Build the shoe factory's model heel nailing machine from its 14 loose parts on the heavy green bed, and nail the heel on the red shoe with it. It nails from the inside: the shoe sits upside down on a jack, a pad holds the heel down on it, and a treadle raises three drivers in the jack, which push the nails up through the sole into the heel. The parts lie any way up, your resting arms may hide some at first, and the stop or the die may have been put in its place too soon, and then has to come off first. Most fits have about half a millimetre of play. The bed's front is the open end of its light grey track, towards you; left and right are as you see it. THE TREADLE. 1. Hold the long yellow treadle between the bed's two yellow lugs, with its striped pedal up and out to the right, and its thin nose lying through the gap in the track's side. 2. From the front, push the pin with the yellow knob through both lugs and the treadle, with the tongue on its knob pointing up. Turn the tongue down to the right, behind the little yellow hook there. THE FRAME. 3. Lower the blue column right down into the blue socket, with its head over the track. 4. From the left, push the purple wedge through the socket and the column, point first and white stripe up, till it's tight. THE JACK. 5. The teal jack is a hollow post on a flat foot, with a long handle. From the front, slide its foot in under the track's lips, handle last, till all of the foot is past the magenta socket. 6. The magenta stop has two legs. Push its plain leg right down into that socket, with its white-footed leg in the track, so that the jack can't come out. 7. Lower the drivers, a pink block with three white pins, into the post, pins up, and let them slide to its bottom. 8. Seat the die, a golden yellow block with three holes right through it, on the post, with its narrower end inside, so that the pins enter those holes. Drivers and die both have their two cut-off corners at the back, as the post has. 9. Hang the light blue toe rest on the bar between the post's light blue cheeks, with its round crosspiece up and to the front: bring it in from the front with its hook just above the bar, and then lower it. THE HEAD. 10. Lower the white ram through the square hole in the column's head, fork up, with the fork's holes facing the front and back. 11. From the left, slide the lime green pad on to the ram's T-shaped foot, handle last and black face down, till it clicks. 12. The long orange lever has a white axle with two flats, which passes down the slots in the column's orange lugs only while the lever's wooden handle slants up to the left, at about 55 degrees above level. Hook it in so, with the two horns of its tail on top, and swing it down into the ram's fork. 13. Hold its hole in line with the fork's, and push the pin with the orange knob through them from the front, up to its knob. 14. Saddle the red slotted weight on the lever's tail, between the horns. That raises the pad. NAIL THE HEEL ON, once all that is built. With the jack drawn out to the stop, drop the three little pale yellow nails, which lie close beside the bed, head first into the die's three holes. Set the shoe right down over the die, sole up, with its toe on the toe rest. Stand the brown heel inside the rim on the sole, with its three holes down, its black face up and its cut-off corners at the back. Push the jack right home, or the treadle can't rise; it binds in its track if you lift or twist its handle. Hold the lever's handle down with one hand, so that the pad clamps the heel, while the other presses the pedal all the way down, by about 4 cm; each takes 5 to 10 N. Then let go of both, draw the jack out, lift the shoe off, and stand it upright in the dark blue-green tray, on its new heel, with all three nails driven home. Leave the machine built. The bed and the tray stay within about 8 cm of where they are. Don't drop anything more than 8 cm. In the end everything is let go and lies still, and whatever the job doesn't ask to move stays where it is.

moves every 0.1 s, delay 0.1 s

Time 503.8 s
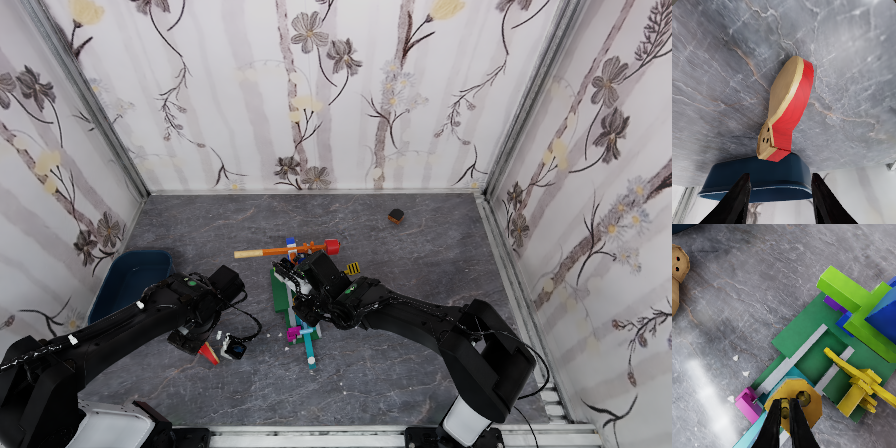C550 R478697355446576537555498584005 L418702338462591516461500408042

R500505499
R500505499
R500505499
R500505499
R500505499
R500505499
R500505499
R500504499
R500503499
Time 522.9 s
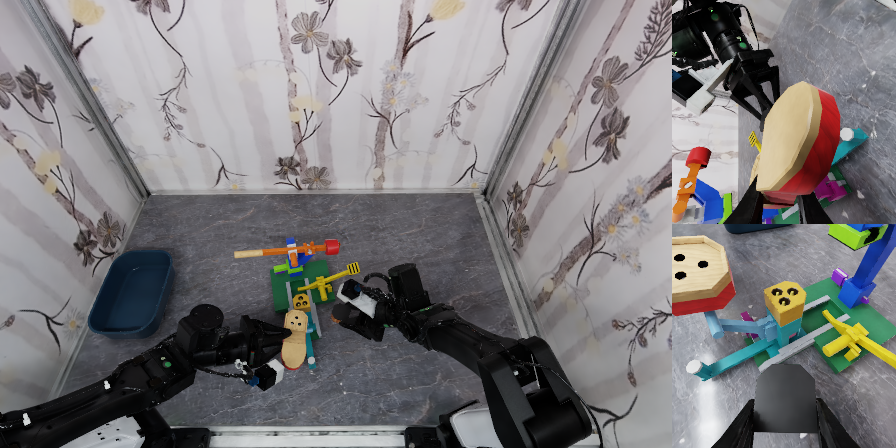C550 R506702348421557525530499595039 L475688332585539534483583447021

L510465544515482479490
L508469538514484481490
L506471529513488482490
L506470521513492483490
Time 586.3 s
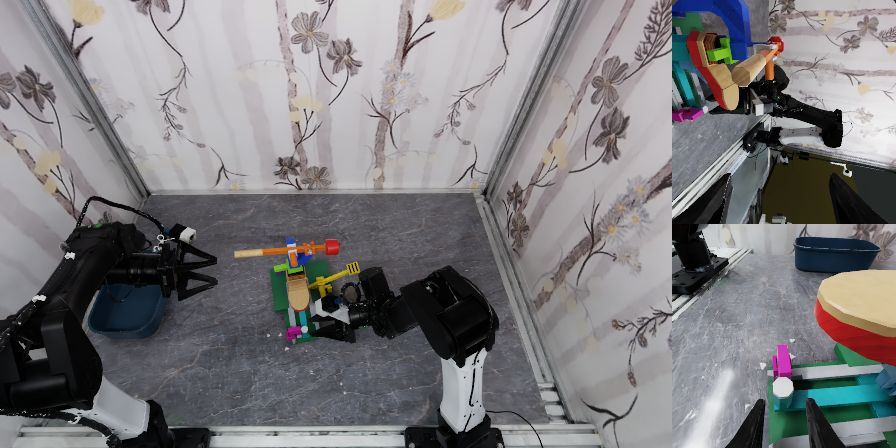C550 R485714346406532490488496599027 L438660351597524510524403506069

R492503499498498501500
R491505498497498501500
R491506498497499500500
R492507499497500500500
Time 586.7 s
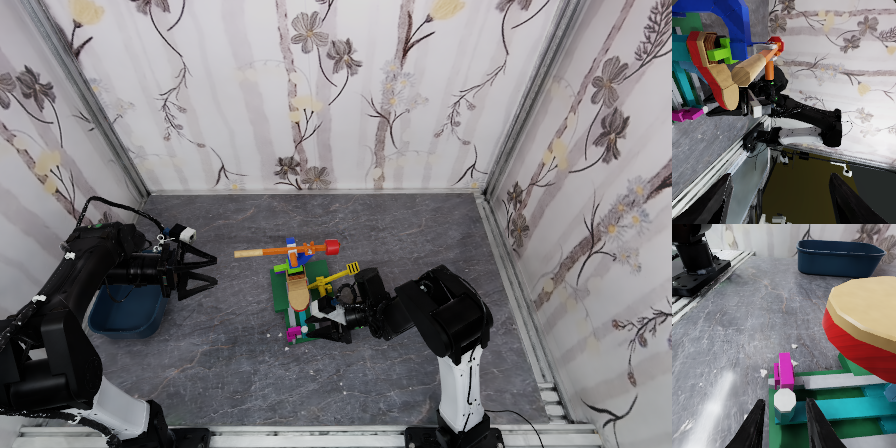C550 R483715346406531489487496599027 L438660351597524510524403506069

R495506500
R497506501
R499505501
R500506501
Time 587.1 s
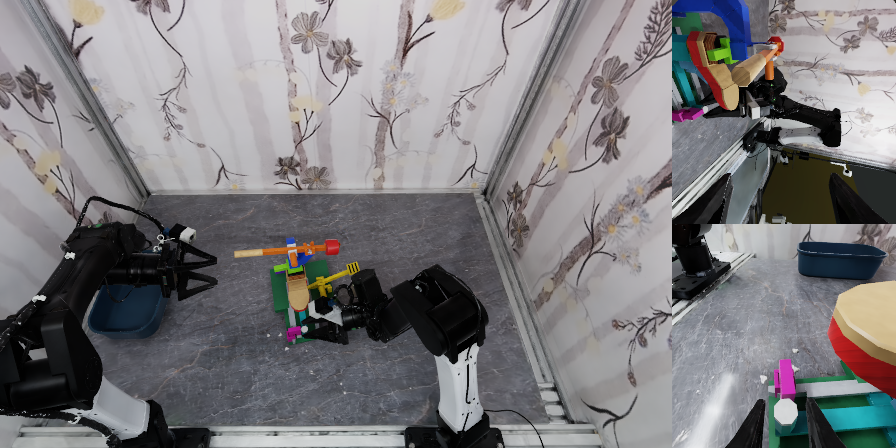C550 R481715345405530489487496599027 L438660351597524510524403506069

R500507500497500499500
R500507500497499499500
R500505500
R500502500
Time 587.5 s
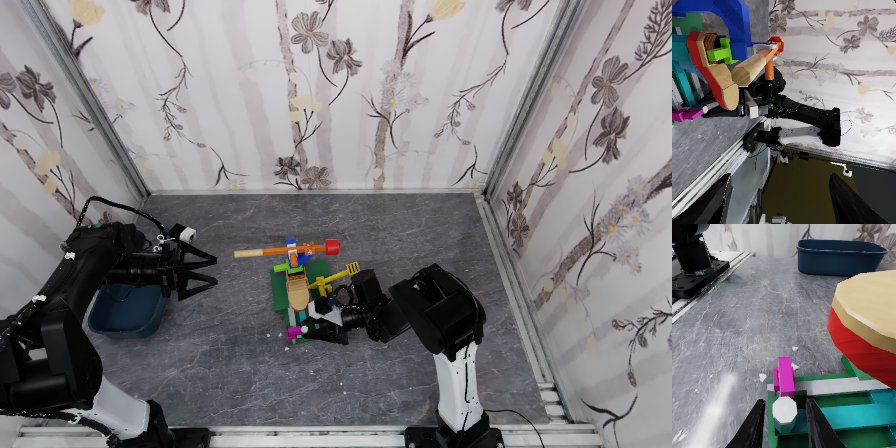C550 R481716346405530489487497599027 L438660351597524510524403506069

hold
R501502497
R501502497
R501501498
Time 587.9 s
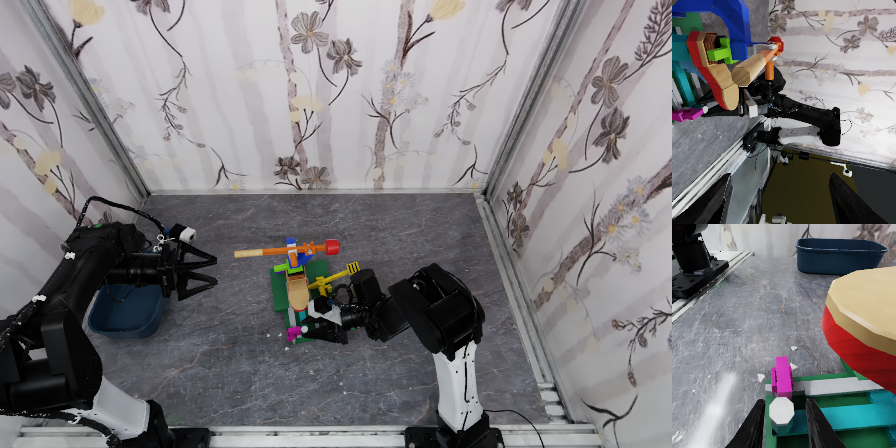C550 R481716346405531488487498599027 L438660351597524510524403506069

hold
hold
hold
hold
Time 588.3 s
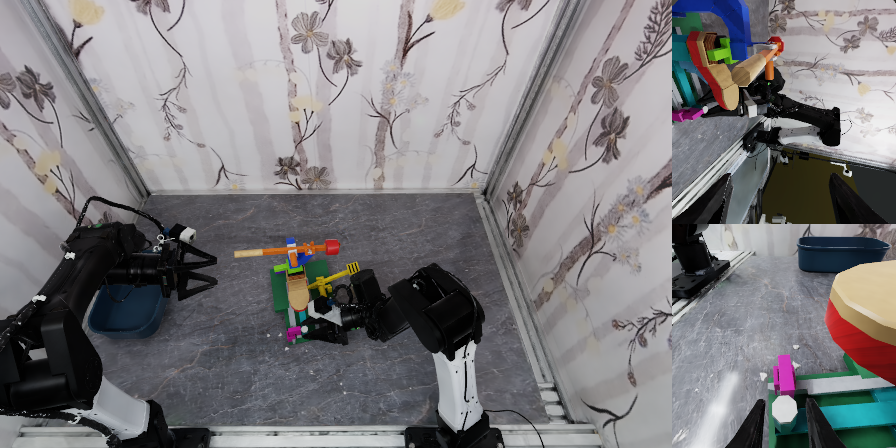C550 R481716345406531488487499599027 L438660351597524510524403506069

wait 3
R500499499
R500499497
R501500496
R501500495
R502500493
R502500491
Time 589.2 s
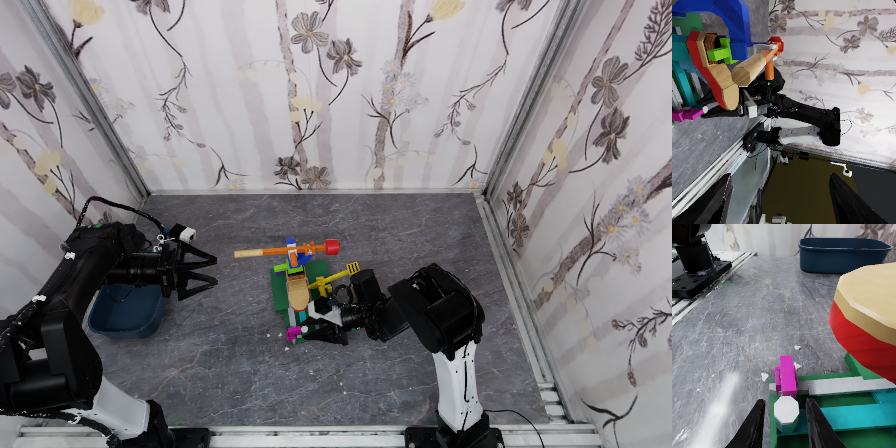C550 R481716345406530487486499599027 L438660351597524510524403506069

R502499490
R502497489
R501497489
R501497487
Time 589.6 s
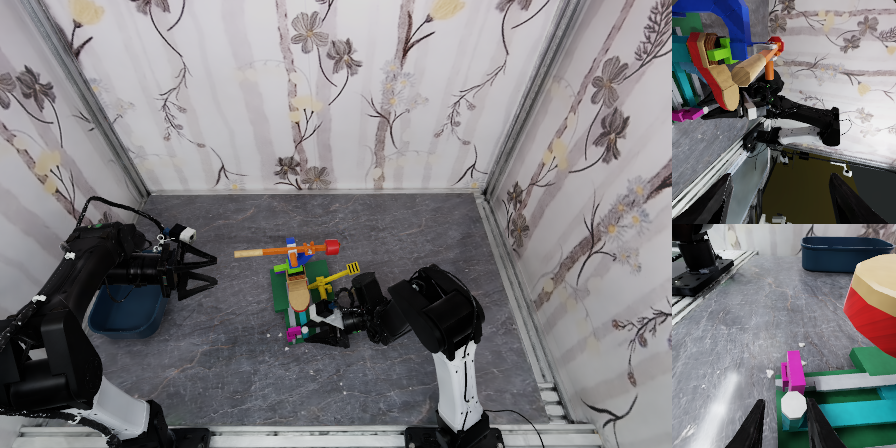C550 R482717343406530487486499599027 L438660351597524510524403506069

R501496486
R502496487
R502496487
R501496488
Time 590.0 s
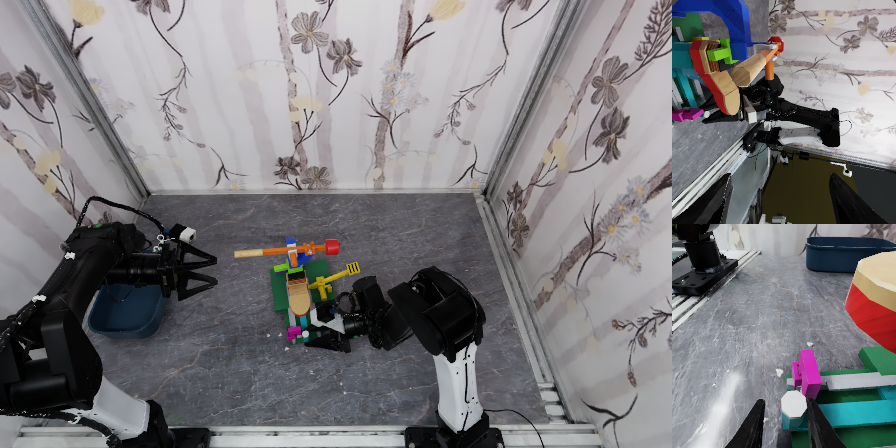C550 R482717341406530487486499599027 L438660351597524510524403506069

R501496488
R501496488
R502496487
R502496488
